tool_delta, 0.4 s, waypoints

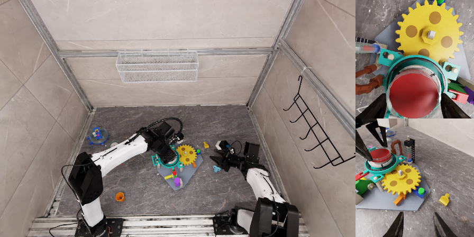R 176 760 392, -74 42 53, 58 -1 82, 40. L -55 773 404, 26 95 19, 56 1 -83, 69. Camera 896, -1 77 64, 100 1 0

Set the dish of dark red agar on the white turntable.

R499500499500499500499 L502502501499501501490
